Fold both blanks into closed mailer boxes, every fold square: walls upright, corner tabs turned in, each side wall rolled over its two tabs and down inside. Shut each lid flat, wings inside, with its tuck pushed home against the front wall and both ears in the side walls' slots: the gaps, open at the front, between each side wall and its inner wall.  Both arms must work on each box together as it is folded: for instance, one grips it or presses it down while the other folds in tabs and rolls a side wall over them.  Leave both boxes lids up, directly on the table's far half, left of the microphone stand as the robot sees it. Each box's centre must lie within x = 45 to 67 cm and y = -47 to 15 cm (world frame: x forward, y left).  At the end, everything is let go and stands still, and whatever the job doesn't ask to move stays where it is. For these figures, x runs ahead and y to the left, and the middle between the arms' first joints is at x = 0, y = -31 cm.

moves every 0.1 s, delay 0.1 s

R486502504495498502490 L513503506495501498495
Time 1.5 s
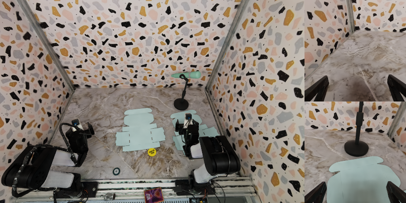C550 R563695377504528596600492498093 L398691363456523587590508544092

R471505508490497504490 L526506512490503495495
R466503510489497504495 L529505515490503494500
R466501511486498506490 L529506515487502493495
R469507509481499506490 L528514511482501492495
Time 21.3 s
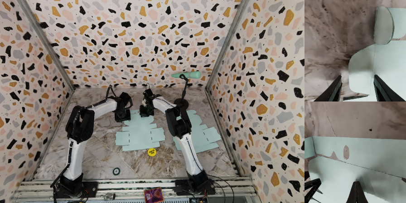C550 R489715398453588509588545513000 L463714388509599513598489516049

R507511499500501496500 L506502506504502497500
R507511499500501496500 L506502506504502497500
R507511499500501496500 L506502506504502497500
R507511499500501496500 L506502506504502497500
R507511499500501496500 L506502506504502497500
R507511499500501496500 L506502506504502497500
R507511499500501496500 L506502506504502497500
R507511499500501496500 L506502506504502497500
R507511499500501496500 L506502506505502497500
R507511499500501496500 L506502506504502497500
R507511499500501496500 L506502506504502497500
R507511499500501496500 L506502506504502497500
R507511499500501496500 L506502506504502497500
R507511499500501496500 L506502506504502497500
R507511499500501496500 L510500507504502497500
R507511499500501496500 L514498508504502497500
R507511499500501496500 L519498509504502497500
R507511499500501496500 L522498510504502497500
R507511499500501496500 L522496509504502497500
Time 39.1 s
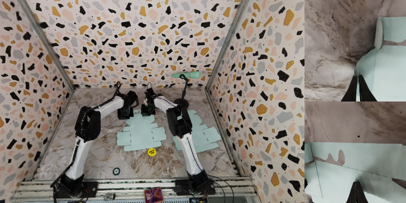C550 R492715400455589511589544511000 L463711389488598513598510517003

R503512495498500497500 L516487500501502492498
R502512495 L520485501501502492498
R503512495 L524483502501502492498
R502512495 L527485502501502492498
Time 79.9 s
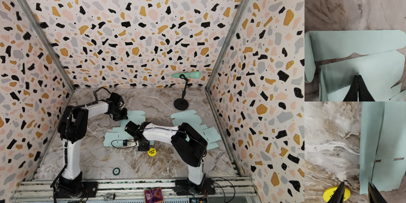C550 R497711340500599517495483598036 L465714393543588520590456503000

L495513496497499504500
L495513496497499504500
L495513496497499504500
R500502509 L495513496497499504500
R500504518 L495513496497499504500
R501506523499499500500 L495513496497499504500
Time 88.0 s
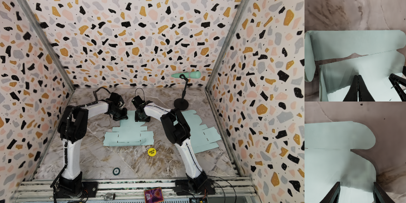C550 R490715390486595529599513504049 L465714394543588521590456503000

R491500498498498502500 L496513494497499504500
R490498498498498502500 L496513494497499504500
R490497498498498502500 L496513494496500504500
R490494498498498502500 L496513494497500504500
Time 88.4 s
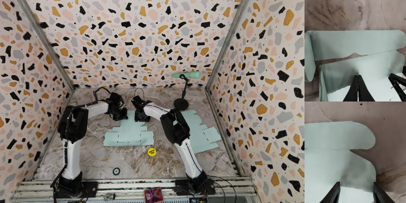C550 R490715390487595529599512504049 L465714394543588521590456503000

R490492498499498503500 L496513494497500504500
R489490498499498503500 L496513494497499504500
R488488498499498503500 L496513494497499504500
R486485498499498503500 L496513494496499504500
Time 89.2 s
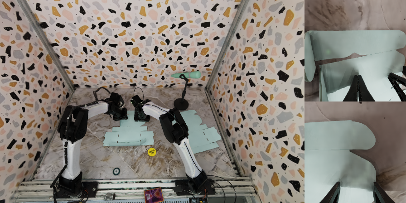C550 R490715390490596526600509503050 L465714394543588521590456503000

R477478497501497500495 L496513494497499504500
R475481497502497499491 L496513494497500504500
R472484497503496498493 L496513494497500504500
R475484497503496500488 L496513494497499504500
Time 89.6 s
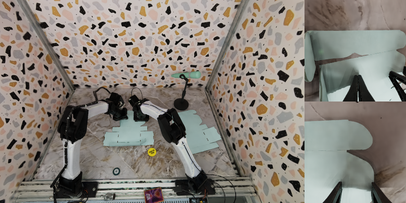C550 R491716390500597526600499502041 L465714394543588521590456503000

R477484497503496503491 L496513494496499504500
R477485497502496506495 L496513494496500504500
R478486498502495507491 L496513494497500504500
R481486498502495506491 L496513494497500504500
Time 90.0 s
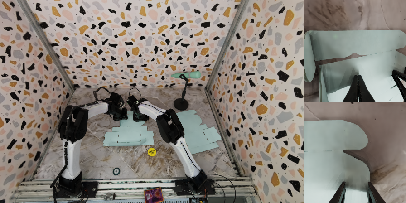C550 R492715390506596527600494502030 L465714394543588521590456503000

R483487498501495506494 L496513494497499504500
R481488498501495507500 L496513494497499504500
R481489497501495507486 L496513494497500504500
R481489497501495507486 L496513494497500504500
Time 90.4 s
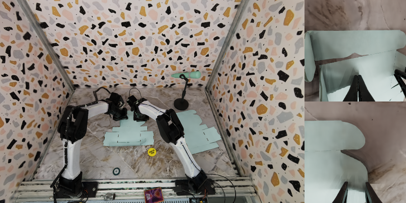C550 R493715390508596527600492501022 L465714394543588521590456503000

R479491497501495508478 L496513494497500504500
R477492497501495509484 L496513494496499504500
R475495497500495510492 L496513494496500504500
R478494498500495508500 L496513494497500504500
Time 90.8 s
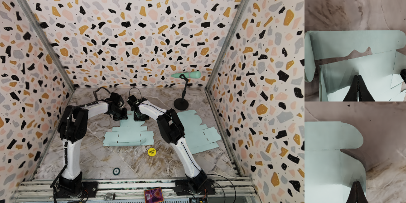C550 R490716388504596527600495503000 L465714394543588521590456503000

R488488502501497506500 L496513494497500504500
R491487503501498505500 L496513494496499504500
R493487503501499504500 L496513494497500504500
R496487504502499503500 L496513494497500504500
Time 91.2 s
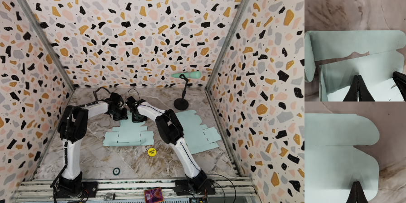C550 R488716388500597525600499506000 L465714394543588521590456503000

R499488505 L496513494497500504500
R501490504 L496513494496499504500
R502490503 L496513494497500504500
R502490503 L496513494497500504500
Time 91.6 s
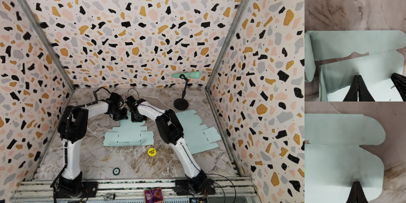C550 R487715388498597526600500507000 L465714394543588521590456503000

R502491503 L496513494497499504500
R502491503 L496513494497499504500
R502491503 L496513494497500504500
R501493502 L496513494497500504500
R501497501 L496513494497500504500
L496513494497500503500
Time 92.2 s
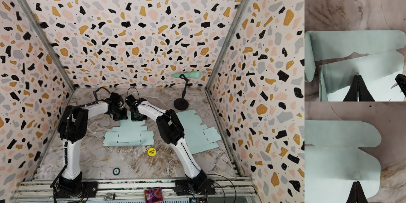C550 R487712389498596528600500506000 L465714394543588521590456503000

R502503499 L496513494496499504500
R501503498 L496513494496500504500
R501503498 L496513494497500504500
R501503498 L496513494497500504500
R501503498 L496513494497500504500
R501503498 L496513494497500504500
R501503498 L496513494496499504500
R501503499 L496513494497500504500
R506494499499501503521 L496513494497500504500
R510484499498501507521 L496513494497500504500
R512485498498500511536 L496513494497500504500
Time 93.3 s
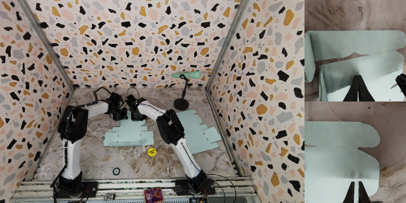C550 R488712388498596527600500506020 L465714394543588521590456503000

R513486502499500514523 L496513494497500504500
R508500504500500512518 L496513494496499504500
R500511504500499510508 L496513494497499504500
R494518503500498508500 L496513494497500504500
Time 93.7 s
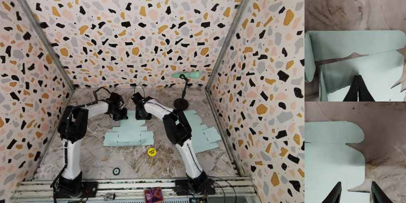C550 R493709388491596526600509504049 L465714394543588521590456503000

R493517502500498507500 L496513494497500504500
R494513504500499506500 L496513494497500504500
R495512505501500505500 L496513494497499504500
R497513505500500504500 L496513494497500504500
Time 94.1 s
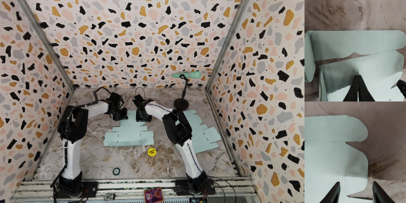C550 R492712388487596526599512506050 L465714394543588521590456503000

R498514503500500503500 L496513494496500504500
R499514503499500503500 L496513494496499504500
R499515503 L496513494497499504500
R499514502 L496513494497500504500
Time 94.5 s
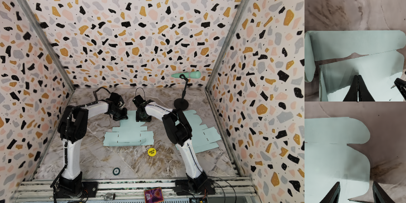C550 R492713388486595527599513506050 L465714394543588521590456503000

R500514502 L496513494497500504500
R501514501 L496513494497500504500
R501514501 L496513494497500504500
R501514501 L496513494496499504500
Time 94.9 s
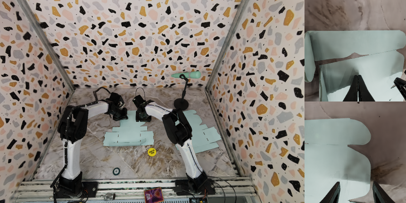C550 R491713388486595528599513506050 L465714394543588521590456503000

R500514501 L496513494496500504500
R501513500 L496513494496500504500
R500512500 L496513494497499504500
R500511498 L496513494497500504500
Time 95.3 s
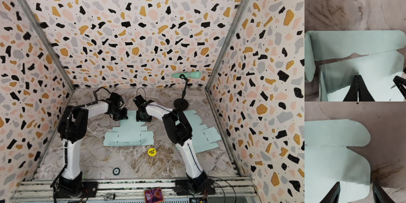C550 R492715389484595527599515506050 L465714394543588521590456503000

R500508498 L496513494496499504500
R500506499 L496513494497499504500
R500506499 L496513494497500504500
R500506499 L496513494497500504500
R500506499 L496513494496500504500
R500506499 L496513494496499504500
R500506499 L496513494497500504500
R500506499 L496513494497500504500
R500506499 L496513494497500504500
R500506499 L496513494497500504500
R500506499 L496513494497500504500
R496505500 L496513494497499504500
R492504500 L496513494496500504500
R489504500 L496513494497500504500
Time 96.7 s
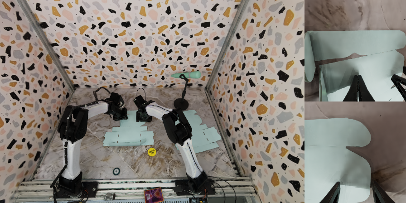C550 R491715389484595527599515506050 L465714394543588521590456503000

R487504499 L496513494497500504500
R490504497 L496513494496500504500
R491504495 L496513494496499504500
R492504494 L496513494497500504500
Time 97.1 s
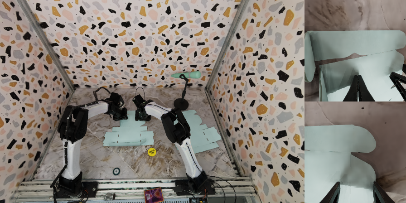C550 R490715391483595528599516506050 L465714394543588521590456503000

R492503494 L496513494497500504500
R492501493 L496513494496500504500
R493499494 L496513494497499504500
R493497494 L496513494497500504500
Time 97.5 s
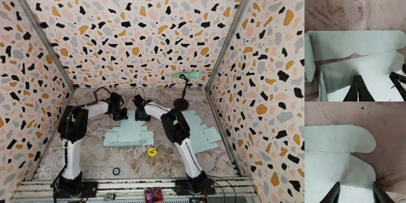C550 R490715391484595528599515506050 L465714394543588521590456503000

R493496494 L496513494496500504500
R492494494 L496513494497500504500
R491492494 L496513494497499504500
R489488494 L496513494497500504500
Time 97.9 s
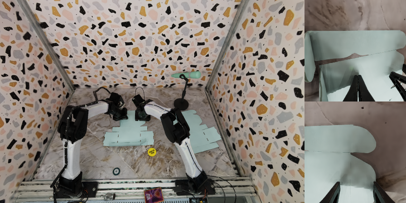C550 R490715391485595527599514505050 L465714394543588521590456503000

R487485493 L496513494496500504500
R487485493 L496513494497500504500
R488486494 L496513494497500504500
R488488494 L496513494497500504500
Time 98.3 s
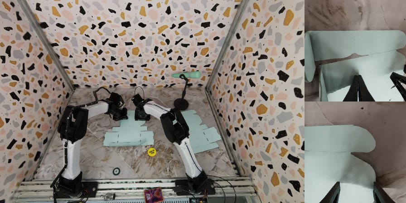C550 R490714391486595526599513505050 L465714394543588521590456503000

R488489494 L496513494497499504500
R488489494 L496513494496499504500
R488489494 L496513494496500504500
R488490494 L496513494497500504500
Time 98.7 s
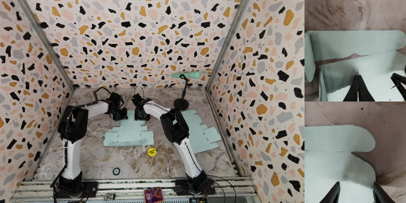C550 R489713391487596527599512504050 L465714394543588521590456503000

R489492495 L496513494497500504500
R490494495 L496513494496500504500
R491496496500499503500 L496513494496500504500
R491497496500499503500 L496513494497500504500
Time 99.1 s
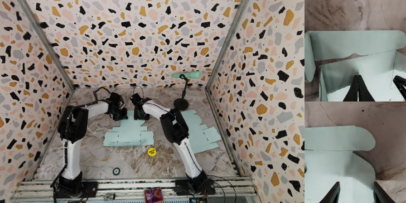C550 R489712391488596527599511503050 L465714394543588521590456503000

R491497496500499503500 L496513494497500504500
R492497496500499503500 L496513494497500504500
R492497496499499503500 L496513494497500504500
R492497497499498503500 L496513494497499504500
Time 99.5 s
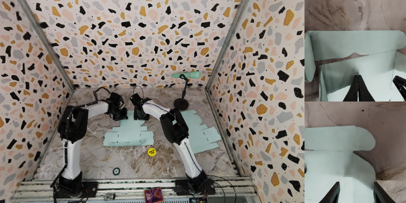C550 R489712390488596527599511503051 L464714394543588521590456503000

R493497497500498503500 L496513494496500504500
R493497497500498503500 L496513494497500504500
R493497497500498503500 L496513494497500504500
R493497497499498503500 L496513494496500504500
R493497497500498503500 L496513494496500504500
R493497497500498503500 L496513494497500504500
R493497497500498503500 L496513494497500504500
R493497497500498503500 L496513494497500504500
R493497497500498503500 L496513494497500503500
R493497497500498503500 L496513494497500504500
R492494497500498503500 L496513494497500504500
R492491497500499503500 L496513493496500504500
R489490497500499503500 L496513493496500504500
R487488497500499503500 L496513494497500504500
R487490499500498501500 L497513493497500503500
R488494500500498499500 L497513493496500503500
